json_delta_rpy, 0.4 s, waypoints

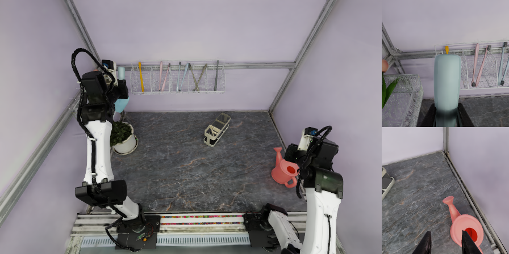R 230 -393 301, 76 -29 -58, -36 -93 0, 35. L 470 353 478, 98 -2 -22, -3 -100 -6, 23. Camera -114 54 884, 63 -1 -78, -1 -100 0

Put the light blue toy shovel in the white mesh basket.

{"right": {"position": {"x": 0.2, "y": 0.1, "z": -0.1}, "grip": 0.39}, "left": {"position": {"x": 5.1, "y": 99.6, "z": 65.9}, "rotation": {"roll": 5.3, "pitch": -15.6, "yaw": 8.0}, "grip": 0.00}}
